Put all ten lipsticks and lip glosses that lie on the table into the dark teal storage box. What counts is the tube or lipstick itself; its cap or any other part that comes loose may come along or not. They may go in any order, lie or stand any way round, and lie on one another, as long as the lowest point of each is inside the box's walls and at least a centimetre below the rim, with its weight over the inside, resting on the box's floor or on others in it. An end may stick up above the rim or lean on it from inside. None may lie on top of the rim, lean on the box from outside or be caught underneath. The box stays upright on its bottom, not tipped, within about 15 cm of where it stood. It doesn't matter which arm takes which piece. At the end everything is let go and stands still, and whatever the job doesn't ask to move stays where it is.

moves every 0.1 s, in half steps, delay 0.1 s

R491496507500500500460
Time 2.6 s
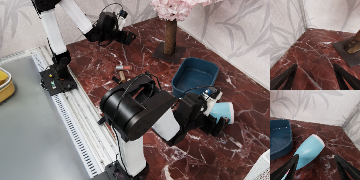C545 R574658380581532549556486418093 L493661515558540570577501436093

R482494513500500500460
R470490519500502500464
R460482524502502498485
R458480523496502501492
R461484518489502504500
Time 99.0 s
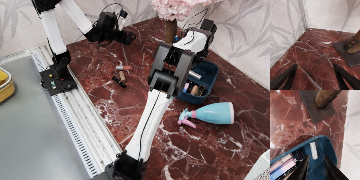C545 R559657455507584554574459554039 L493661515558541570577501436093

R397432485504514515500
R400446481501516516500
R404448482504516515500
R407446487504516513500
R409448487504518513500
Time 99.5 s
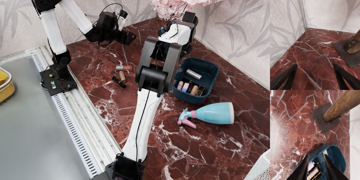C545 R541655453500586551581470550039 L493661515558541570577501436093

R408450491506518511500
R409458489504518511500
R413462490504518511500
R414464492504518511500
R416470492502518512500
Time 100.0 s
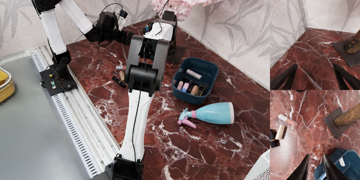C545 R520656452494588548588482543039 L493661515558541570577501436093

R416472490502518512500
R418478491500518512500
R419482489498520512500
R420488491498520510500
R420496491498518510500
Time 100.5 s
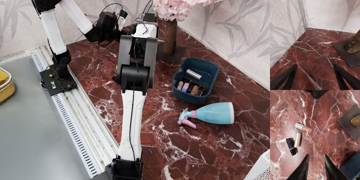C545 R503660451489590543593494536039 L493661515558541570577501436093

R425508490496518512500
R435514491494518509500
R458506495497516506500
R470518497497514504500
R476532496495512503500
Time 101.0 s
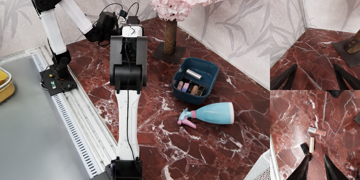C545 R492662451485590541596502529039 L493661515558541570577501436093

R479542494493510503500
R477540494492508501500
R482530499494506499500
R487520504
R493514507500502498500
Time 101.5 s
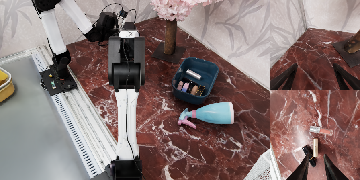C545 R488671450484592536597507524039 L493661515558541570577501436093

R496508510
R494504511502502498500
R494504513
R494500513
R494492511
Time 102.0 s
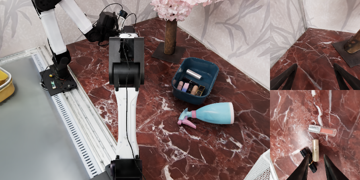C545 R488675450484593534597509522039 L493661515558541570577501436093

R494486509505498497500
R494482509507498497500
R494482509505498497500
R493486507
R495486505
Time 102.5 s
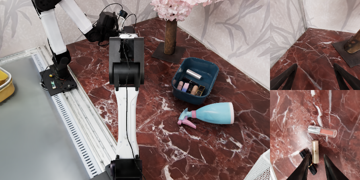C545 R487674451484592536597508522039 L493661515558541570577501436093

R498492502
R502496498
R504496499
R504496499
R502496498
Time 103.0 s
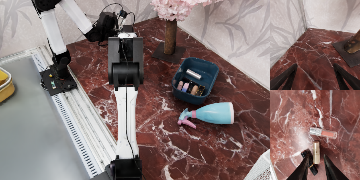C545 R487674452485592536597507522039 L493661515558541570577501436093

R500496498
R500496498
R500494498
R500496500
R500494500
R500494500
R500494500
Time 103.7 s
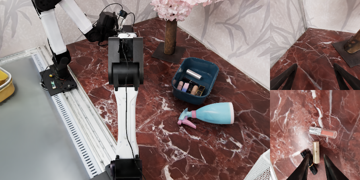C545 R487674451485592535597507522039 L493661515558541570577501436093

R500494502
R500496502
R500494502
R500496502
R500496502
R500496500
hold
R495512507
R491530515504500501500
R491538519
R490548521
R492562511
R493572505
R496576501494502501500
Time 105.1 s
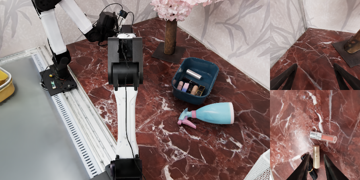C545 R486675455485591540597506523039 L493661515558541570577501436093

R497578495492502501500
R497582491492502501489
R498584489490502500489
R498574489490502500480
R498562489492502501486
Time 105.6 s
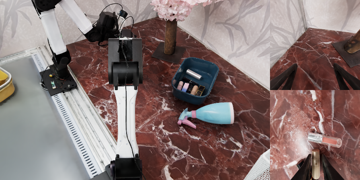C545 R486681456485591539597506523023 L493661515558541570577501436093

R496506489492502501477
R494458489492502501481
R514438486492504499482
R534424489494506497482
R558432483495512495490
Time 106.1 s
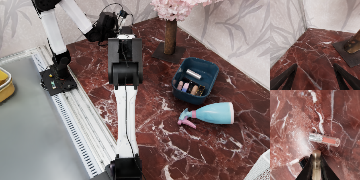C545 R487673456485591538597506523019 L493661515558541570577501436093

R576442482493516493490
R566466483493514493490
R543484487493510495490
R518496487494504497490
R506498491
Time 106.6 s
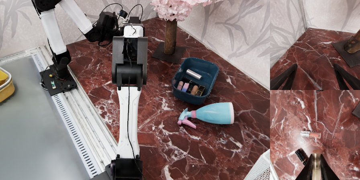C545 R496667454490593536599504516019 L493661515558541570577501436093

R505500495
R505498497
R504498499
R504498499
hold
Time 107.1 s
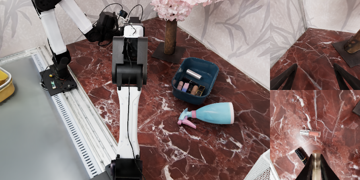C545 R496667454491593536599504516019 L493661515558541570577501436093

hold
R520496499
R541496497
R566492495
R586488494
R590482495500502500490
R586478496500502498490
R578480495499506496490
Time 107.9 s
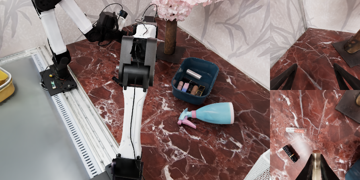C545 R513664453494593536599501512019 L493661515558541570577501436093

R576488492497510495490
R579496489495516493490
R587500490493520491490
R591506489491522490490
R593510491491522490490
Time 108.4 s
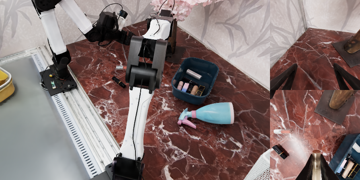C545 R529656452503592539600496502019 L493661515558541570577501436093

R595524489491524490490
R593542487487524492490
R594550485487526492490
R595548489489526492490
R597546490491526492490
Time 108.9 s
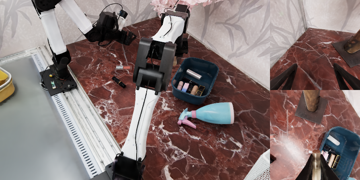C545 R549652450517591538598487486019 L493661515558541570577501436093

R599546492493526493490
R599552492495526493490
R597560492495526493490
R594570495495526491490
R595574502500526490490
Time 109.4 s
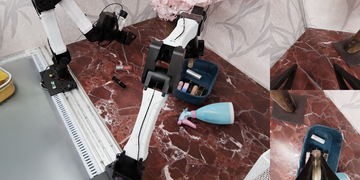C545 R565653447528589535595481473019 L493661515558541570577501436093

R590586505502526488490
R584592506504526488490
R560586506503520492490
R544596505503518494490
R533598508503516494490
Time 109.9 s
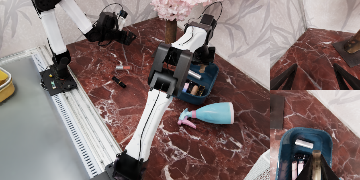C545 R577661446538586533589476461019 L493661515558541570577501436093

R531596507503516494490
R531584507503516494490
R527576509503514494490
R521576506503514496490
R518580501500512498490
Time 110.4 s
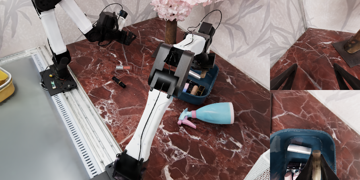C545 R580667447544583534585473455019 L493661515558541570577501436093

R514578500498512500490
R512576500498510500490
R510576500498508502490
R508576499496506501490
R506572499495504503514
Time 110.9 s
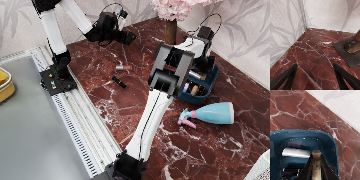C545 R581670447546582534584473453019 L493661515558541570577501436093

R506568499495504503512
R505566497495504503510
R505566497495504503500
R503568494493504505500
R503566494493504505500
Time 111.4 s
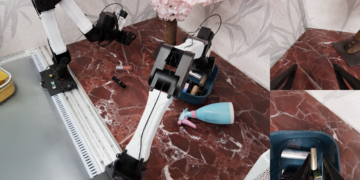C545 R582672447546582534584473453031 L493661515558541570577501436093

R503560492493504505500
R503540494
R498532488493502503500
R494532485493502505500
R492530485491500505500
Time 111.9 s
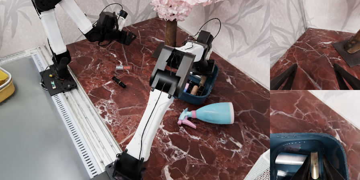C545 R583675449548581535583473451030 L493661515558541570577501436093

R493528483491500507500
R491526482491500507500
R491526482491500507500
R490524484491500507500
R492522487491500505500
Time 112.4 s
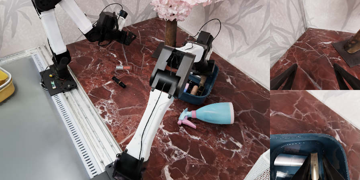C545 R583675449548580535582473450030 L493661515558541570577501436093

R492522487491500505500
R499492494491500505500
R506464501491498505500
R498438500493500505500
R485416495
R462398500505498497510
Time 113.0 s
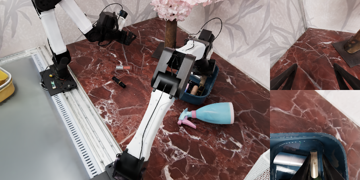C545 R582676445542587526584473453032 L493661515558541570577501436093

R447380514512498492510
R434368521516494490506
R446362534522494487500
R441360537523490486500
R440366533518484487500
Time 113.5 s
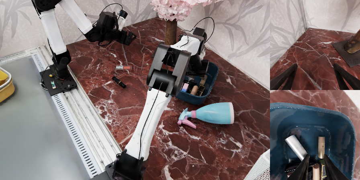C545 R571673443538590521586473457039 L493661515558541570577501436093

R431370527512478490500
R420372529510472491500
R412376528509466493500
R410380528511464494500
R408384527511462496500
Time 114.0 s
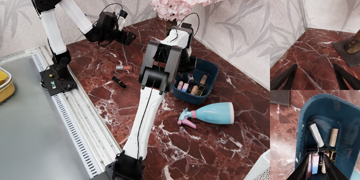C545 R556669441533593516592472472039 L493661515558541570577501436093

R404394527510460500500
R396404527510458502500
R390412528509456506500
R386416526511456506500
R386420526511456508500
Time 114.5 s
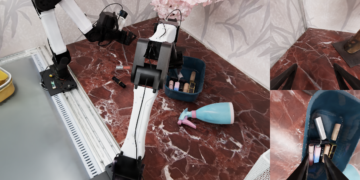C545 R538666440526596512597474497039 L493661515558541570577501436093

R387424524513456510500
R387426524512456512500
R385430521514456514500
R383432521514456514500
R381436521514454514500
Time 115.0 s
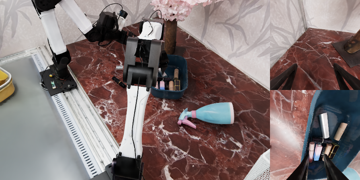C545 R521667440516598509596482520039 L493661515558541570577501436093

R381438521515454517500
R381442521517454519500
R383446521517456519500
R383448521517456519500
R381452523519454521500
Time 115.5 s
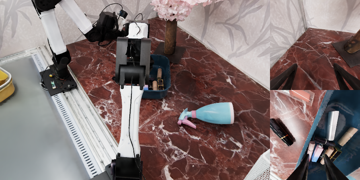C545 R504670439506600505590492542039 L493661515558541570577501436093

R383458521519456521500
R409456523519466519500
R418460529521468518500
R428464533523470518500
R430470531523472518500
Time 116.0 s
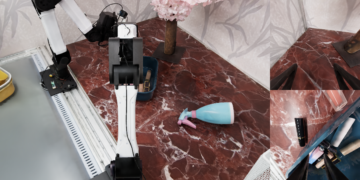C545 R493672437499600503583499556039 L493661515558541570577501436093

R432472533523474518500
R439472539524478516500
R448470544526480514500
R456474543524484512500
R461480542524484512500
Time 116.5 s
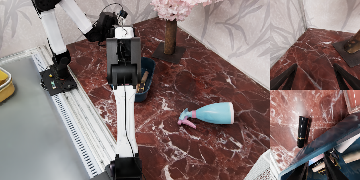C545 R489675436495600502578503562039 L493661515558541570577501436093

R463482542522486512500
R463484542522486512500
R465480543523486510500
R465474543523488510500
R465474541523490510500
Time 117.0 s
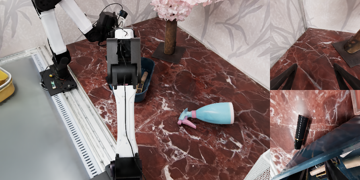C545 R488677436493600502576504565039 L493661515558541570577501436093

R465474541523490510500
R465474541523490510500
R465474541523490510500
R465474541523490510500
R467474541523490510500
R467474541523492510500
R486470522523492510500
R508468503523492510500
R516440503521492510500
R517410505517492507500
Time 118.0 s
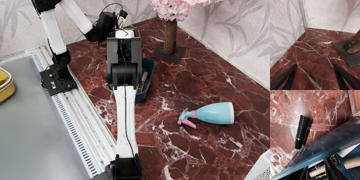C545 R490677434491599503575505566039 L493661515558541570577501436093

R522390514519498505500
R520370524525504506500
R525366531533518508506
R531364534539530510506
R533372536543540511500
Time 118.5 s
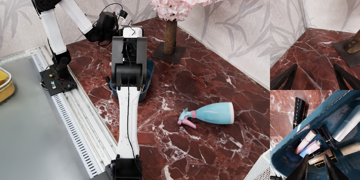C545 R498669432490599504582506557045 L493661515558541570577501436093

R533388534542546513500
R533404534542548513500
R532412540542548513500
R537412547545550511500
R538410551549550510500
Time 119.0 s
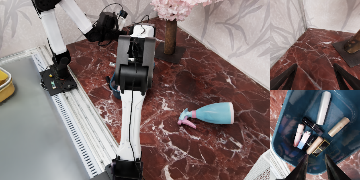C545 R505666429488599510594508532045 L493661515558541570577501436093

R540414551549550508500
R542416552550550506500
R543422556550550506500
R546430552548550504500
R538430551544538501500
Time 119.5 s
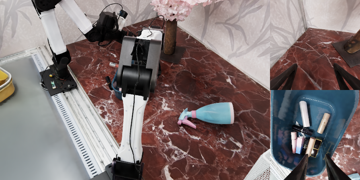C545 R512666428488596524599513500045 L493661515558541570577501436093

R534434550541534497500
R530432552541532495500
R530434550541530495500
R530432550539528494500
R530432550540526492500
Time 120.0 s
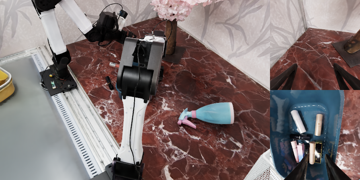C545 R514669428490595529598516484045 L493661515558541570577501436093

R528434549538524492500
R525434547538522492500
R524428551538516490500
R522420550536510490500
R522416550535506487500
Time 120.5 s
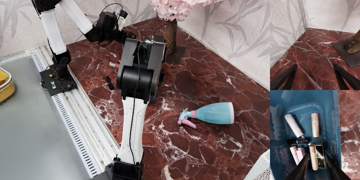C545 R515672428492595532595517474045 L493661515558541570577501436093

R520414550535504487500
R520416550535504487500
R520414550535504487500
R517420545532502489500
R510432538527500494500
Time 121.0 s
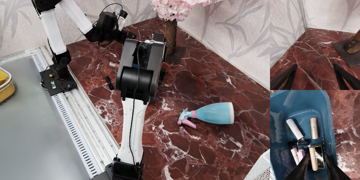C545 R517668431497592538595515473045 L493661515558541570577501436093

R503454529519498497500
R501478520510498500500
R499496508
R496502501
R496504499
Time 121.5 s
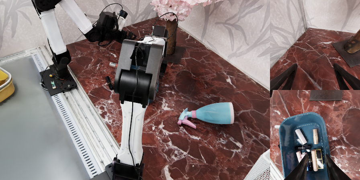C545 R518661435499589546595515474045 L493661515558541570577501436093

R496504499
R496504499
R496504499
R496504499
R496504499
R498504498
R498504498
R498504498
R498504498
R500504498
R500504498
R498504498
R511496496498494500507
R523488496498488500507
R539488494498482500500
R546496491498480500500
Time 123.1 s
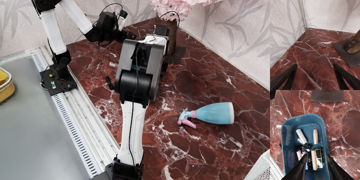C545 R521658435497588548596515478051 L493661515558541570577501436093

R535518486494480501500
R521534483492482501500
R503540492494486501500
R495542503496490501500
R492546511496492501500
